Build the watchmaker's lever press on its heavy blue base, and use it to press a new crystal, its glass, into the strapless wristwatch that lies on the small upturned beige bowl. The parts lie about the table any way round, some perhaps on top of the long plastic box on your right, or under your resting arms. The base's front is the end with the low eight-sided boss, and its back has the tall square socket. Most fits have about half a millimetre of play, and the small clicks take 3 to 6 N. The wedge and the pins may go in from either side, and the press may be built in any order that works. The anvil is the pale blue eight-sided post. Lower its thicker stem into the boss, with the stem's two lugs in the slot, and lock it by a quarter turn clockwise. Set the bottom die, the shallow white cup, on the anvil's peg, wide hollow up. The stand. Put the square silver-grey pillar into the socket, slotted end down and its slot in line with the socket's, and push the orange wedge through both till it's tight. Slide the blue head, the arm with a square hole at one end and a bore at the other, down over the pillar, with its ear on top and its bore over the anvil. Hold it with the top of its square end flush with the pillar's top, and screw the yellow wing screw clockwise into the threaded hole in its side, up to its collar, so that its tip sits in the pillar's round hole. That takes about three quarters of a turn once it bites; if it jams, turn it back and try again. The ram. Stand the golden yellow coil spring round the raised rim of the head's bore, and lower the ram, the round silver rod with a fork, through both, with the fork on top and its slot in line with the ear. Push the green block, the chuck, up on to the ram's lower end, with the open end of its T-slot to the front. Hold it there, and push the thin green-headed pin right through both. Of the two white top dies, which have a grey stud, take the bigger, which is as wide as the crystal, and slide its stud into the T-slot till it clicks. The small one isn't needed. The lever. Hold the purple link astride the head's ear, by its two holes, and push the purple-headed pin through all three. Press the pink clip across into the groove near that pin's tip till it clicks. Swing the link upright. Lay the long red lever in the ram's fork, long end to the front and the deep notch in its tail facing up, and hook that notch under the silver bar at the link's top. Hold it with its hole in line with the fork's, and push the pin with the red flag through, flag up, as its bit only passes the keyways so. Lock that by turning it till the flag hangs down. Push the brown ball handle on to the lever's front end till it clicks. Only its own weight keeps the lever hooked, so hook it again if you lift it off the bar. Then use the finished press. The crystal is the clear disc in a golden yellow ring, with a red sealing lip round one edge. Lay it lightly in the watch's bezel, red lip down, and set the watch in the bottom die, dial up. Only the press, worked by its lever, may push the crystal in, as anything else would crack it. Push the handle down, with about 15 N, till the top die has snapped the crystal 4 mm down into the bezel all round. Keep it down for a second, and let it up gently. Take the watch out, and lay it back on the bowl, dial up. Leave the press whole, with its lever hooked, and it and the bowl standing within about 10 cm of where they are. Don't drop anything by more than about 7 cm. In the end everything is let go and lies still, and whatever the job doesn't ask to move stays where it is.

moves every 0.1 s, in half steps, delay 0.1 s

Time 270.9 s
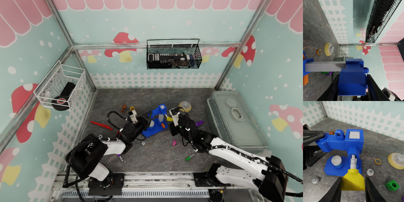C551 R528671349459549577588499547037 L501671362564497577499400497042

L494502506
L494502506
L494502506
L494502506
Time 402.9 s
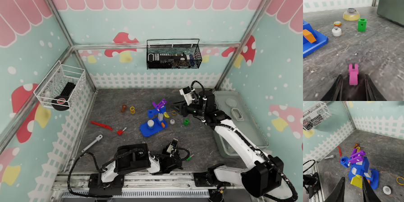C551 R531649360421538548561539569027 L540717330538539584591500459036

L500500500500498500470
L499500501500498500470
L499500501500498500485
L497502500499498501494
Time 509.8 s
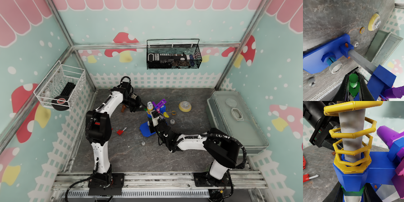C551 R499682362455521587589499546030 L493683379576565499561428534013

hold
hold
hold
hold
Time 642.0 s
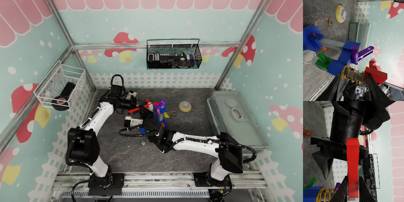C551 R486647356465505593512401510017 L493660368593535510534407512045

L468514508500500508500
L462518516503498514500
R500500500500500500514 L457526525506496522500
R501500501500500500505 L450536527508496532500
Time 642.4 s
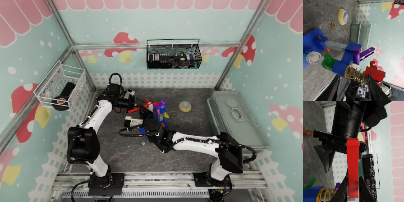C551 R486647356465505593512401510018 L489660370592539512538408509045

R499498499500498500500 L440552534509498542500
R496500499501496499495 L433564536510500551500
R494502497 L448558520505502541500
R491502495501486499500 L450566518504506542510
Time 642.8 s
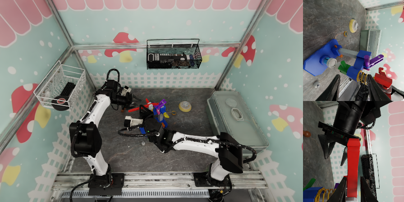C551 R486646356464504593513401509022 L482665377583553517553416503045

R487502493504476498500 L448570520504508545510
R486504492506466497500 L443578534504510551506
R488498492508460500500 L439586535503512555500
R494484492507468501500 L451566520500510541500
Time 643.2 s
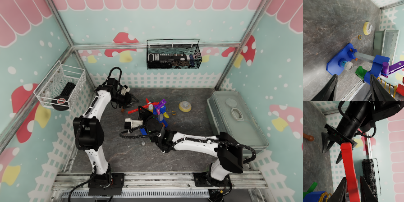C551 R484649355455503589511401509021 L476673383571568517570429496054

R494480489509466503500 L450566518500510541500
R495482487509464503500 L447566521501510542500
R497490489507470501500 L451556522501508537500
R497492489507470501500 L447564527499510538500
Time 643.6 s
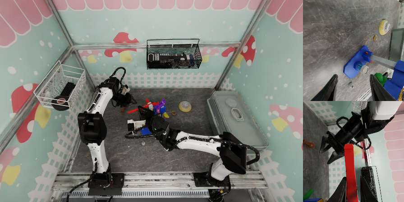C551 R483648355443500582511401508021 L471680387559579515581442491054

R497492489507468501500 L441566530500510541500
R500492489507470501500 L443560531501510537500
R500490489507470501500 L437562531499508538500
R498490487507468501500 L431562531498508540500
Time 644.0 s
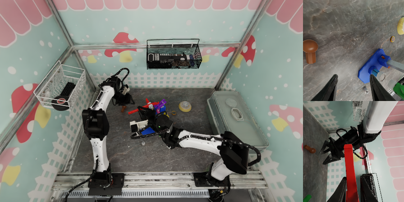C551 R483648355431498573510401507021 L464689394544589516590459483054

R500492489506470500500 L431558534499508538500
R501494487506470500500 L430558533499508538500
R503494489506474500500 L433556527498506537500
R504496490506476500500 L437550526498506534500
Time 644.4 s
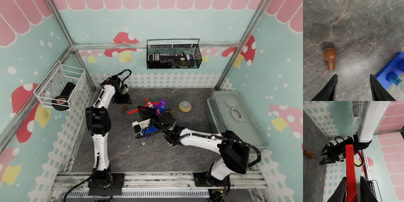C551 R482648355423496563510401506021 L456697401529594517594475478054

R504496490504480498500 L447542518498504528500
R506498494501486499500 L454538514498504526500
R507500498501490499500 L461534509498502523500
R509502503501494499500 L468532511499502521500
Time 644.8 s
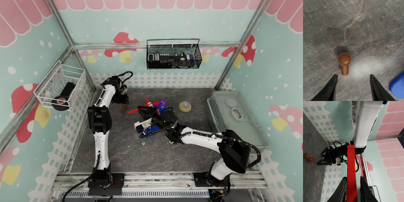C551 R482648354418494556510401505021 L450701405517597518596488474054

R510504504 L471530511499500518500
R510506504 L475528512499500516500
R509508505 L482524508499498513500
R509508505 L490522502499500510500
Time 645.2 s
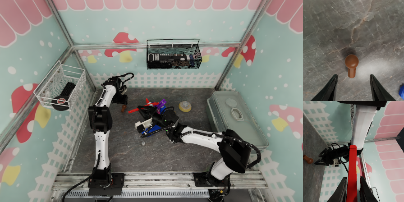C551 R483647354416493554511401504021 L447704407510598519596495473054

R509510505 L498524496497500509500
R509508505 L500528492495500509500
R506506503 L501526487493500507500
L501522487494500506500
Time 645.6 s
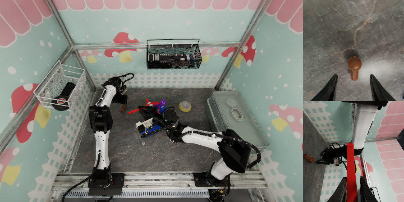C551 R483648355416494554510401504021 L446705408508598521596498473054

L500522486493500504500
L497522486493498504500
L497516489494498503500
L497516489494498503500
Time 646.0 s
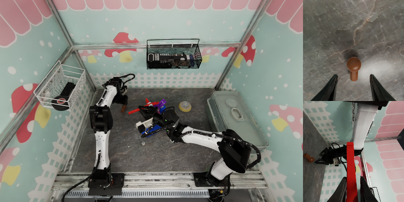C551 R484648355416494554510401504021 L446706408507598520596499472054

L498514490
L500508494
L501504496
hold
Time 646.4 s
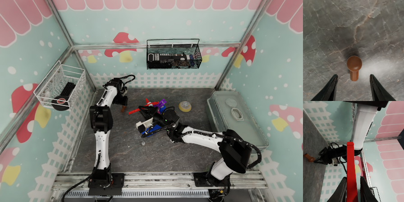C551 R484648355416494554510401504021 L446707407506598518596500472054

hold
hold
hold
hold
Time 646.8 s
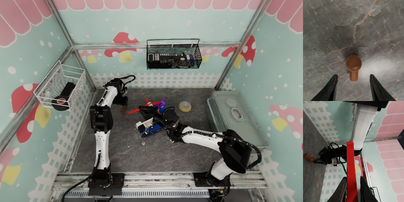C551 R484648355416494554510401504021 L446708407505598518596500473054

L502514507
L503530511
R500500500500500500486 L505542515
R499500501500500500486 L505552513
R499498501500500500491 L504552510
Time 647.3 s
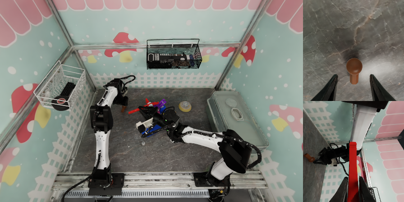C551 R484648355416494554509401504017 L446709408506598519596500473054

R499498501500500500491 L504544507496500502493
R499498501500500500491 L503536508497500500493
L503530508
L502528507
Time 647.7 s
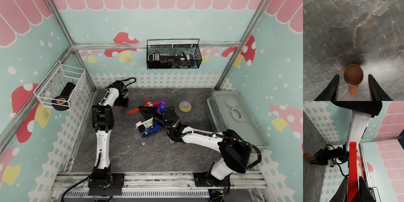C551 R484648355416494554509401504017 L447715408505598517596500473048

L502526507
L502528504499502501500
L500526500
L500524500
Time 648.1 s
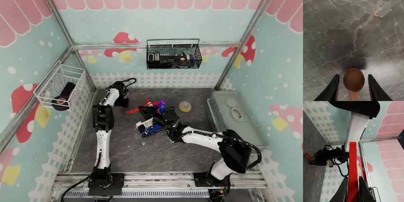C551 R484648355416494554509401504017 L447717409505598518596500473048

L500522497
L500520497
L500520497
L501518499
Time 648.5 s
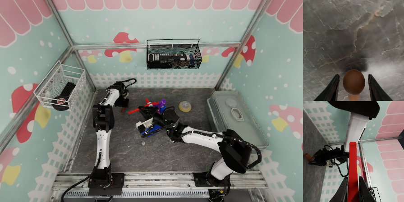C551 R484648355416495554509401504017 L447718409505598518596500473048

L501514499
L501510499
hold
hold
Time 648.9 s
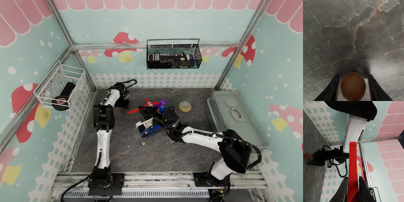C551 R484648355416495554509401505017 L447720409505599516596500473048

hold
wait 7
L499498501500498500495
L499498501500498500495
L499498501500498500495
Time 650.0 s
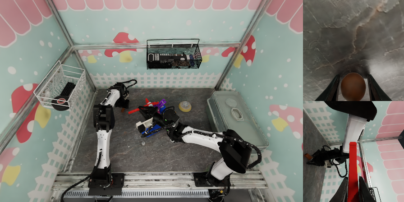C551 R484648355416495554509401505017 L447720409505599516596500472045

L500498500500500500495
L499498501500500500495
L500498500500500500495
L500498500500500500495
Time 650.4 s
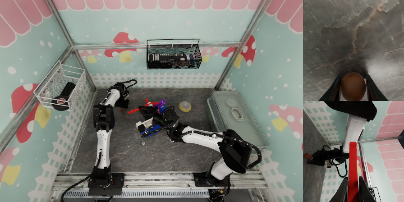C551 R484648355416495554509401505017 L447720409505599516596500472039

L500498500499500499495
L500498500499500499495
L500500500500500500495
L498502496499500499509
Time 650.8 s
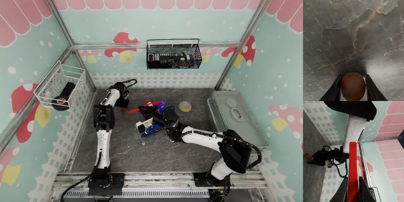C551 R484648355416495554509401505017 L447720409505598517596500472037

L498504493
L497500486494500500500
L495496482492500503500
L494490478492500503500
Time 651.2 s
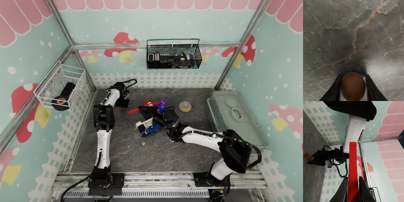C551 R484648355416495554509401505017 L447720409505599516596500472038

L492482482492500503500
L493476485494500503500
L493472487494500503500
L491476486
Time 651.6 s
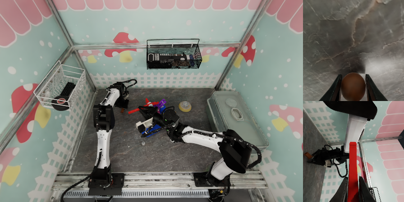C551 R484648355416495554509401505017 L447719406504599512596499473038

L493476485
L494482489
L493484493
L493484496
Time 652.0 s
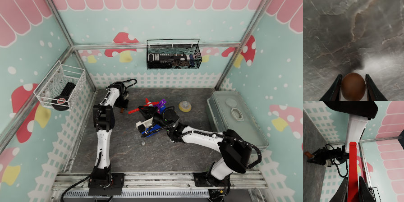C551 R484648355416495554509401504017 L446717405503600509596499473038

L494484497
L496484499
L496484499
L496484499
L499484499
L499484499
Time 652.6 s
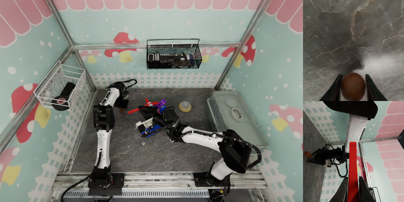C551 R484648355416495554509401504017 L446717404503600508596499472038

L500484500
L500486500
L500494500
hold
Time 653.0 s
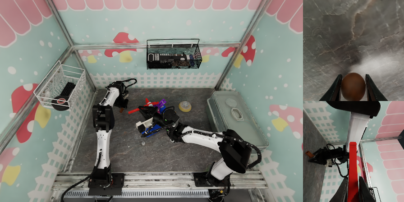C551 R484648355416495554509401504017 L446715404503599510596500472038

L499504499
hold
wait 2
L506496514513504495500
L511488529527506489500
